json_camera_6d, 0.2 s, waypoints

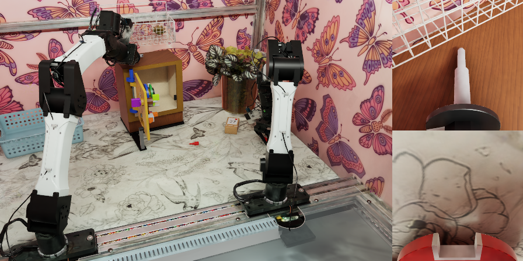R 290 23 1323, 23 84 49, 69 -50 53, 84. L -232 -259 1257, 23 2 97, 96 16 -23, 35. Camera 715, 0 -86 -51
{"right": {"position": [0.290, 0.023, 1.323], "rotation": [-0.690, -0.213, 0.691, 0.686, -0.498, 0.531], "gripper": 0.084}, "left": {"position": [-0.232, -0.259, 1.257], "rotation": [0.161, -0.987, -0.019, 0.961, 0.162, -0.225], "gripper": 0.035}}

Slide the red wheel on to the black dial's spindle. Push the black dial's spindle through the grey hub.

{"right": {"position": [0.289, 0.025, 1.323], "rotation": [-0.698, -0.215, 0.684, 0.681, -0.494, 0.540], "gripper": 0.043}, "left": {"position": [-0.229, -0.261, 1.256], "rotation": [0.153, -0.988, -0.036, 0.961, 0.157, -0.227], "gripper": 0.000}}
